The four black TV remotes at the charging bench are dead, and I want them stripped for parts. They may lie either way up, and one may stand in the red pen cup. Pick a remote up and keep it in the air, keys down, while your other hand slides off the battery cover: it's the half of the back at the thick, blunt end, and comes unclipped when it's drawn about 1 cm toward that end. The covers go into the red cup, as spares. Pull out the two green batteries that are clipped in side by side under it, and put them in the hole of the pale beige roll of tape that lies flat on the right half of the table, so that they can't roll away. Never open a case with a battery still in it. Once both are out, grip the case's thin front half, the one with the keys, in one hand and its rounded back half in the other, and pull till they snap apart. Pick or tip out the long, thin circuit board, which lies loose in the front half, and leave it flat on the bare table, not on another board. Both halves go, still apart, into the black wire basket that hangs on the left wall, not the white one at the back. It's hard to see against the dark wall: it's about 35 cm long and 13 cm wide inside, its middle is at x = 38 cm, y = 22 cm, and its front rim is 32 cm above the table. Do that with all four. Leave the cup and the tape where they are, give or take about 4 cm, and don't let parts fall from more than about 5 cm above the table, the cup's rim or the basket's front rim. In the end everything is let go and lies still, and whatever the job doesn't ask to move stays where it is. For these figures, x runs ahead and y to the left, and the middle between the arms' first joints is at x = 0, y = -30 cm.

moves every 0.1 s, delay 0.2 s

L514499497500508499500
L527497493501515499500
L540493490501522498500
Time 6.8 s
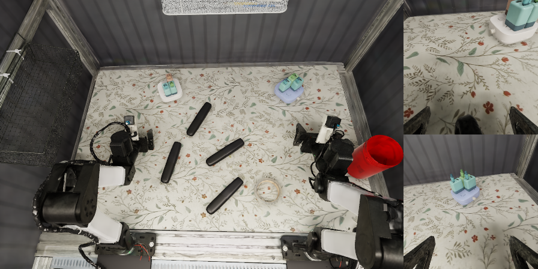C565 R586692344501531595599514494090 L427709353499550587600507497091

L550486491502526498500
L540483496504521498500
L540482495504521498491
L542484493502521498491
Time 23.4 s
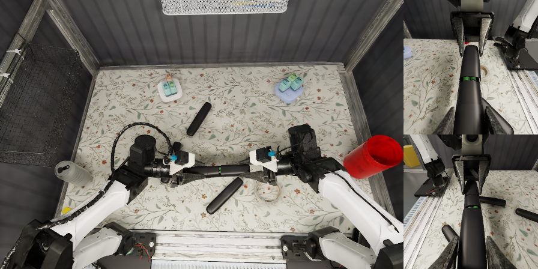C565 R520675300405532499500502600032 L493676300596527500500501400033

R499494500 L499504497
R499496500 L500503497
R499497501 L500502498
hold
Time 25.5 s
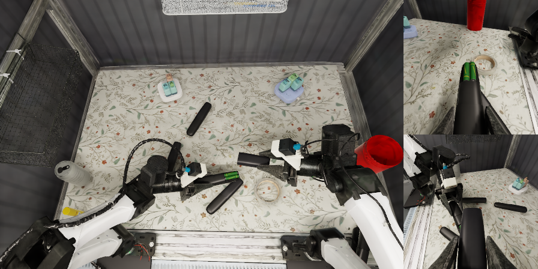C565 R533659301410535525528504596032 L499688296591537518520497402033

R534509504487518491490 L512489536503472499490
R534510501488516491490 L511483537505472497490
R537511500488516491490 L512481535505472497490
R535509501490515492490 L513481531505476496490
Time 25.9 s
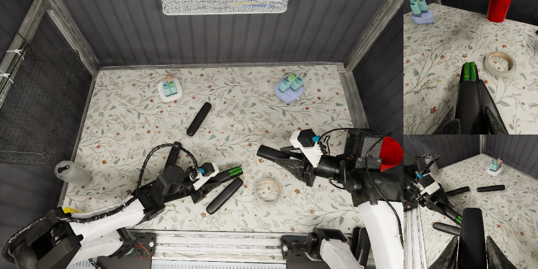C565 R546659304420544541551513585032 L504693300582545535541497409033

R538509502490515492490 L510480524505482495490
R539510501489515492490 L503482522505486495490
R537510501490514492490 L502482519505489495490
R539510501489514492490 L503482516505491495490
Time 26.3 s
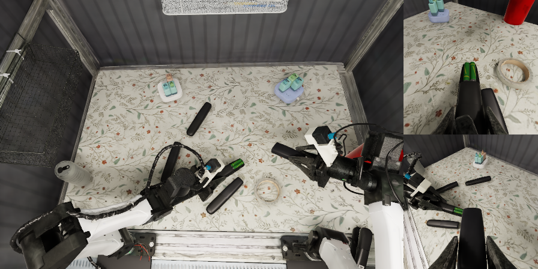C565 R557657305431551551565514574032 L507693303575547547553499415033

R540510500489514492490 L505482515505493495490
R539509500489513493490 L505482514505493495490
R541509500489514493490 L505483512504495495490
R541510499489514493490 L504487508503496496490
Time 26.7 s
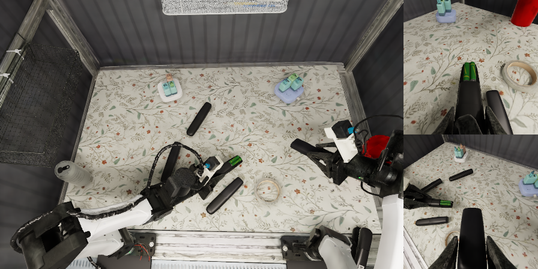C565 R569656307443557559578514561032 L506692305573546551557500418033

R539510499489513494490 L502493504502498497490
R540509499489514493490 L501498501
R542509500489515493490
R538509500489514494490
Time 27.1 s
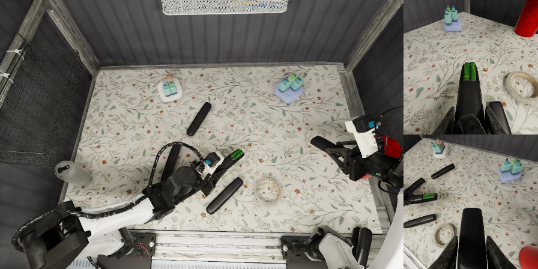C565 R582656309456564563587514547032 L507688308572541555561500421033

R541509500489516494490 L500502498
R543510501488517495490 L500503498
R539510500489516496490 L499502499
R541510501489518495490 L499502499
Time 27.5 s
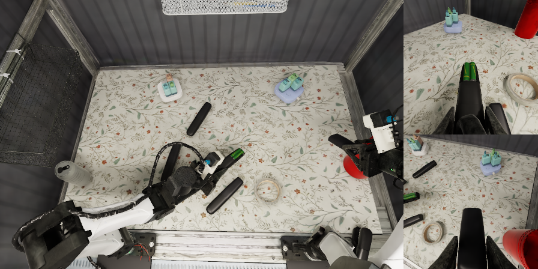C565 R594656310469569565594511533032 L508688308573540556561500421033

R545509502489520494490 L499502499
R538508501490517494490 L499502499
R542508502490519494490 L499502499
R542509502490521493490 L499502500
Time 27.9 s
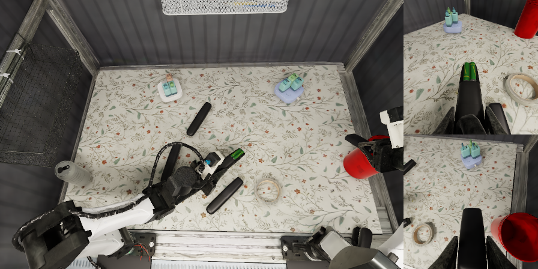C565 R605656311482575564598509517032 L508688308573540556561500421033

R536508501491518494490 L499502500
R535508501491519494490 L499502500
R534508500491519494490 L499502500
R533507501492519493490 L499502500
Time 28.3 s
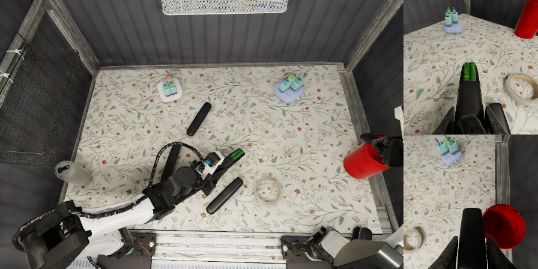C565 R614657312495580560600505501032 L508688308573540556561500421033

R530508500492519493490 L499502499
R526508500492518493490 L499502499
R524507500493516494490 L499502499
R523506500494515494490 L499502500
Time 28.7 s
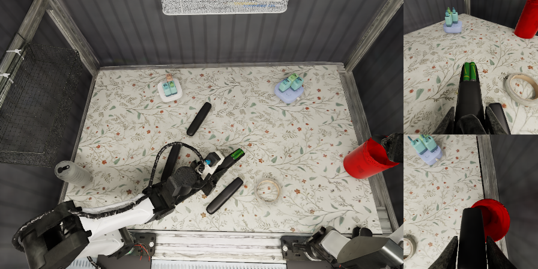C565 R621658312507583555599501485032 L508688308573540556561500421033

R520505500495512495490 L499502500
R518505500494513494490 L499502499
R518506501494515493490 L499502499
R516505500494513494490 L499502499
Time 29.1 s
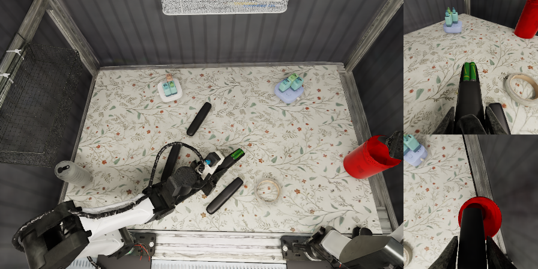C565 R625659312516585550597498474032 L508688308573540556561500421033

R516505499495513494490
R515506498495513494490
R513505499495512494490
R512506499495510495490
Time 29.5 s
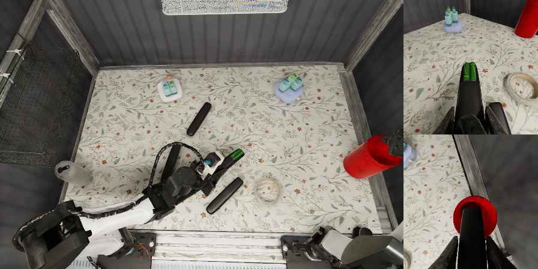C565 R626659312523586545594494465032 L507688308572541556561500421033

R511506499496508496490
R511505499497506496490
R510504499497504496490
R509504499497503496490
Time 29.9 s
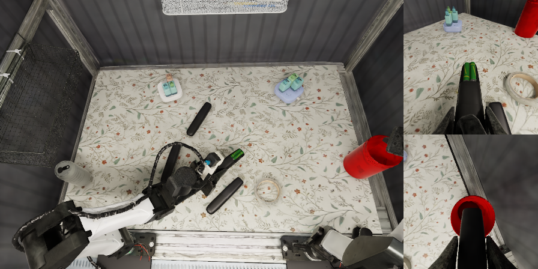C565 R627660312527587542591492459032 L507688308572541556561500421033

R507504500497503497490
R505503500
R502502500
hold
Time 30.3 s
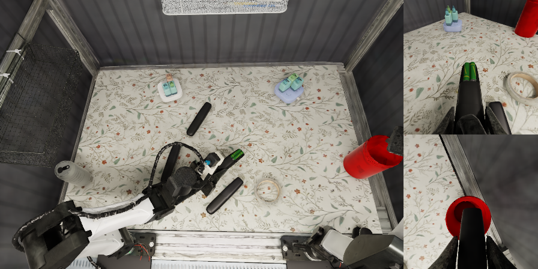C565 R629660312530587540590488457032 L507688308572541556561500421033

hold
hold
hold
R499511500
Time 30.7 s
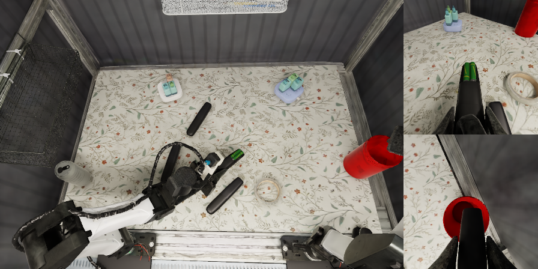C565 R629660312532587539589487456032 L507688308572541556561500421033

R499520500
R499520499
R499517499
R500511501503499499490
R500512500503499499490
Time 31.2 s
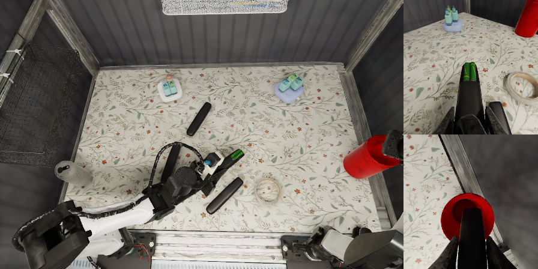C565 R629667312530588537589488457032 L507688308572541556561500421033

R499508500
R499506500503499499490
R499504500503499499490
R499506499
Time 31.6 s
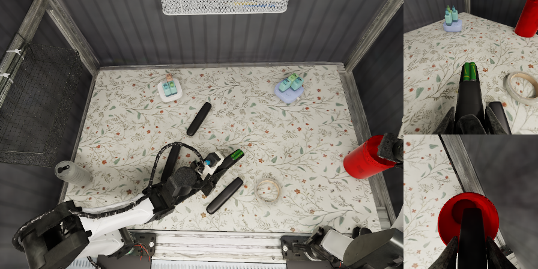C565 R629671312530588537589488457032 L507688308572541556561500421033

R499504499
R499504499
R498503499
R498504498
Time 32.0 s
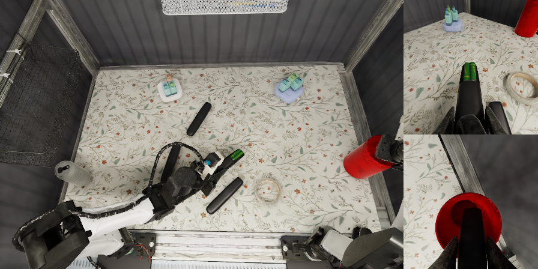C565 R629674312531587538589487457032 L507688308572541556561500421033

R498503498
R498501498
R498499498
R498499498
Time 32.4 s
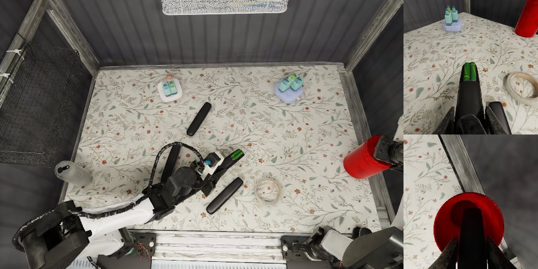C565 R630675312531587538589487457032 L507688308572541556561500421033

R498499498
R497499498
R498499498
R498499499
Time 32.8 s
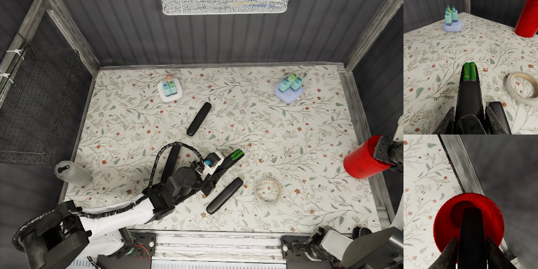C565 R629675312531587538589487457032 L507688308572541556561500421033

hold
hold
hold
hold
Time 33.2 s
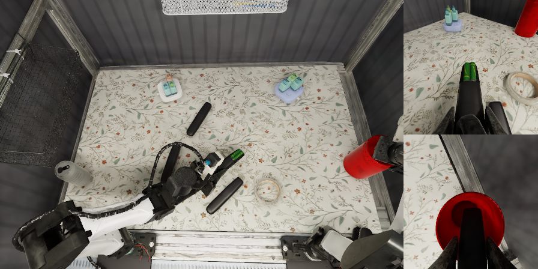C565 R629675312531587539589488457032 L507688308572541556561500421033

hold
R500501499499500500518
R500500499499500500518
R496490494499500500517
R492479489
R489477488498503502500
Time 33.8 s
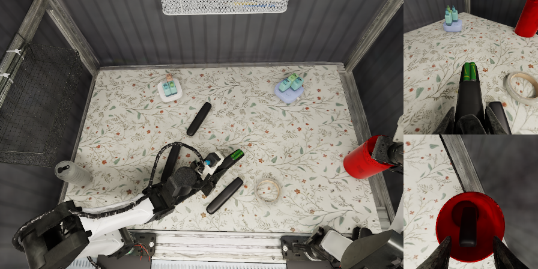C565 R629675312531587539590488457049 L507688308572541556561500421033

R487477491496505503500
R475485495494507507500
R462494497491509510500
R459499497490510510500
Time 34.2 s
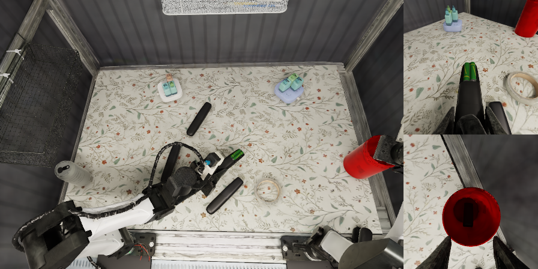C565 R626669310530587539589489456049 L507688308572541556561500421033

R459503496489512509500
R460504495490513508500
R461503496491513507500
R461503497491513506500
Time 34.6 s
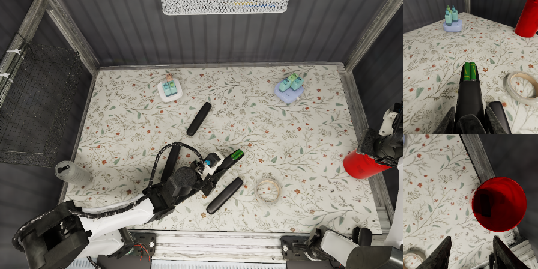C565 R610668312522593531589494454049 L507688308572541556561500421033

R462503498492513505500
R462503498492512505500
R462504498492512504495
R462503499493512504495
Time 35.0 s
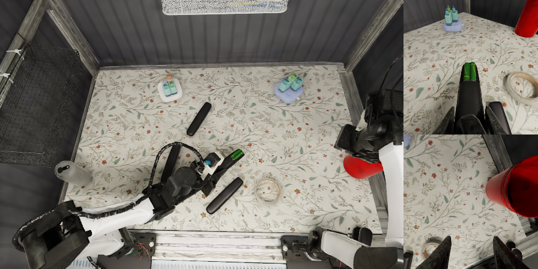C565 R597670314517595525587497450049 L507688308572541556561500421033

R463503499493512503500
R463504499493512503500
R463504500493512503500
R463504500493511502500
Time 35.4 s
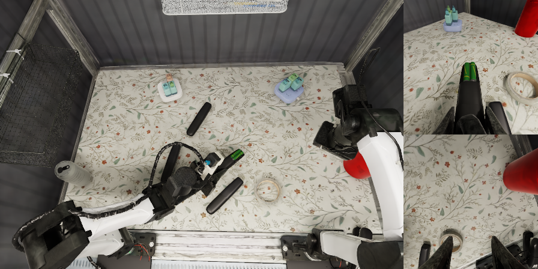C565 R583671316512597519584500446045 L507688308572541556561500421033

R462505500493511502495
R460505499493510503495
R461505499493510503500
R460506498493510503500
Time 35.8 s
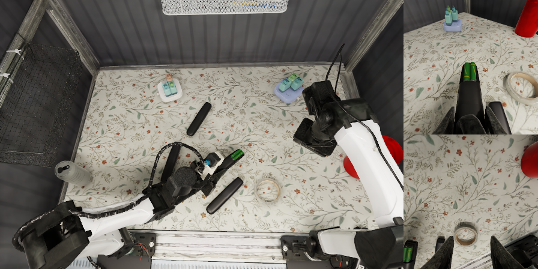C565 R570673318509599514581501441041 L507688308572541556561500421033

R459507498492510503500
R460507497492509503500
R459508497492509504495
R459508496492509504495
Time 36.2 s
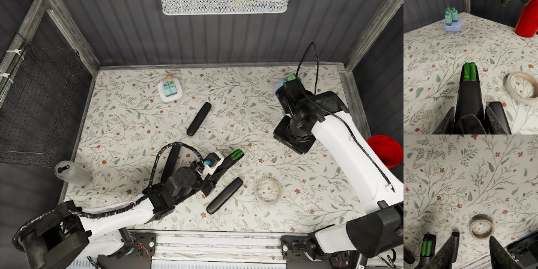C565 R554675320505599510577503437040 L507688308572541556561500421033

R459508496491509503500
R458510495491509503500
R458511494490509503500
R460512492490509503500
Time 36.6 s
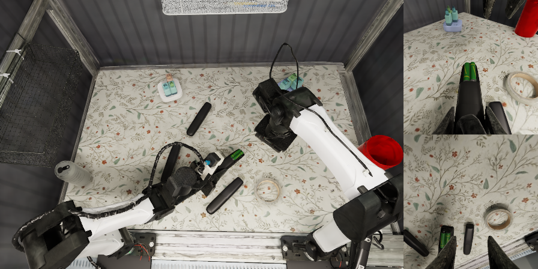C565 R542677322499600506574505433036 L507688308572541556561500421033

R460512491490509504500
R462513489490509504500
R472510491491508503500
R477510491492508503500
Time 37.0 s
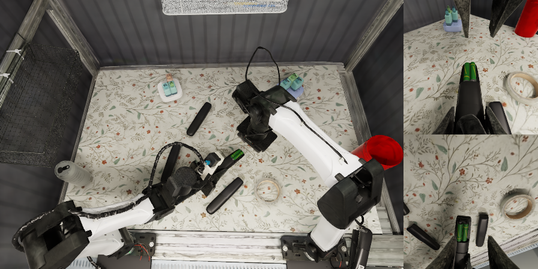C565 R528681321494600500570504429036 L507688308572541556561500421033

R480510491492508503500
R485508492494506502500
R488509491494504501500
R492509491494503500500
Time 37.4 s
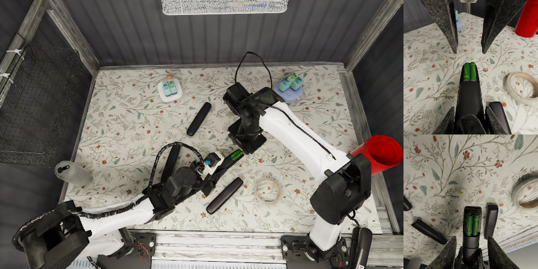C565 R521683320488599496565505424036 L507688308572541556561500421033

R495514491494503498500
R497518490494502497500
R499520490494501496500
R500518491495501496500
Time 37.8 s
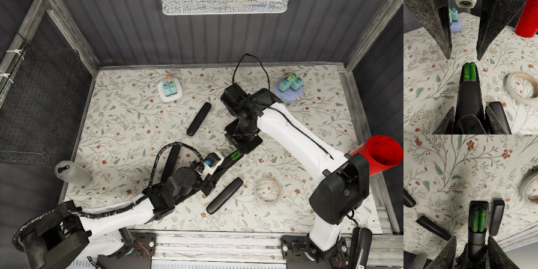C565 R518684320484599495563507422036 L507688308572541556561500421033

R500515492495501496500
R500514492495501496500
R500514491495500496500
R501515491495500495500
